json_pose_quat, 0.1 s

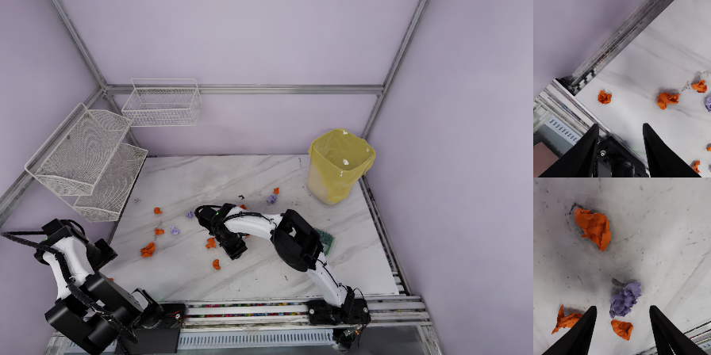R 216 60 37, 0 0 -100, -77 -63 0, 65. L 141 470 120, 13 15 -98, 74 -67 0, 52. Camera -130 -48 897, 63 -3 -78, -3 -100 2
{"right": {"position": [0.216, 0.060, 0.037], "rotation": [0.002, -0.904, 0.429, 0.001], "gripper": 0.065}, "left": {"position": [0.141, 0.470, 0.120], "rotation": [0.042, -0.909, -0.405, -0.091], "gripper": 0.052}}

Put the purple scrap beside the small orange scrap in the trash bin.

{"right": {"position": [0.214, 0.059, 0.024], "rotation": [0.000, -0.904, 0.428, 0.001]}}
